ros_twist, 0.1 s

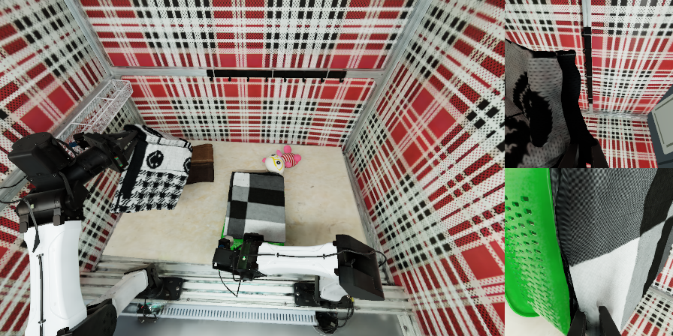R 157 -59 134, 69 -8 -71, 71 -6 70, 9. L 296 277 497, 91 -41 -11, 10 -3 99, 9. Camera -90 -62 862, 62 3 -79, 4 -100 0

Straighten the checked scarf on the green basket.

right_twist: {linear: {x: 0.000, y: 0.000, z: 0.000}, angular: {x: 0.00, y: 0.00, z: 0.00}}
right_gripper: {position: 0.000}
left_twist: {linear: {x: 0.000, y: 0.000, z: 0.000}, angular: {x: 0.00, y: 0.00, z: 0.00}}
left_gripper: {position: 0.000}
